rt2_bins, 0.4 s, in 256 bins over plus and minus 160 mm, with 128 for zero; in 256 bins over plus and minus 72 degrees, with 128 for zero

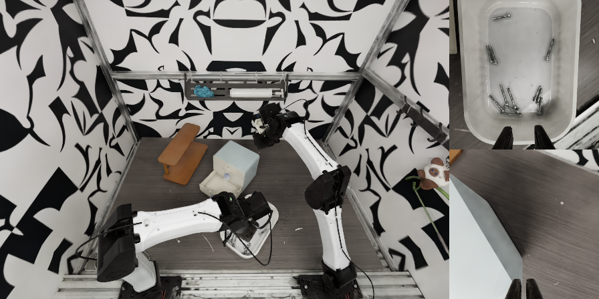R 500 -101 209, 44 17 -88, 37 -93 1, 3. L 156 -9 143, 26 -23 -94, -61 -79 3, 17. Camera -120 75 820, 69 -2 -72, -1 -100 2

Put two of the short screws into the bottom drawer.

0 128 128 127 128 128 128 246 128 128 128 128 128 128 208
